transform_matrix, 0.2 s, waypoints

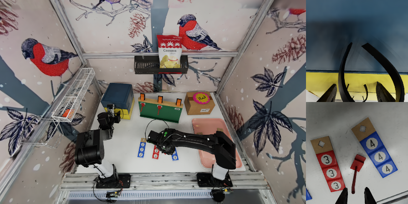R 165 -19 87, 17 -7 -98, -44 -90 -1, 26. L 436 347 123, 93 -10 -34, -10 -99 0, 54. Camera -116 61 899, 64 0 -77, -1 -100 -1
right matrix: 0.883 -0.436 0.171 0.165 -0.430 -0.900 -0.074 -0.019 0.187 -0.008 -0.982 0.087; gripper: 0.026
left matrix: 0.341 -0.104 0.934 0.436 -0.033 -0.995 -0.099 0.347 0.939 0.003 -0.343 0.123; gripper: 0.054

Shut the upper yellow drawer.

right matrix: 0.721 -0.681 0.127 0.160 -0.670 -0.732 -0.120 -0.018 0.175 0.001 -0.985 0.081
